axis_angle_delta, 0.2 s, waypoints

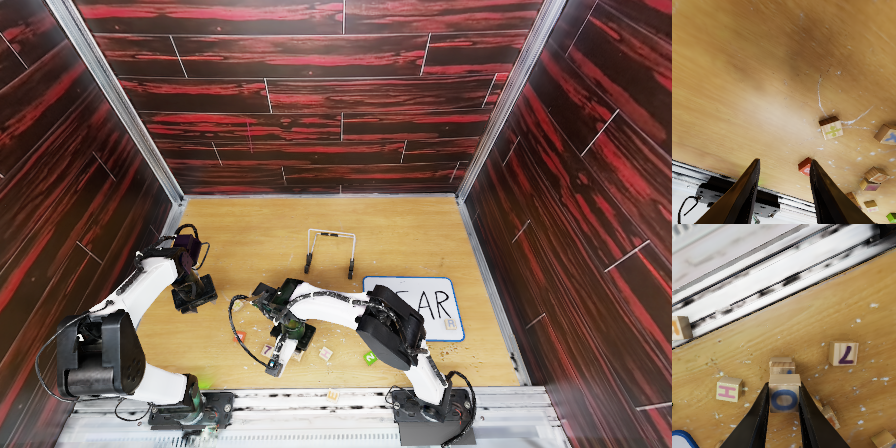R 132 55 58, -24 8 -97, 38 92 -1, 28. L 247 316 88, -1 1 -100, 48 -88 -2, 47. Camera -102 -57 908, 61 -1 -79, -1 -100 0

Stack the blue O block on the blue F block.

right position: -0.2 -0.1 -1.0; rotation: -0.47 0.32 0.83 0.9; gripper: 1.4
left position: 0.0 0.0 0.0; gripper: 4.8
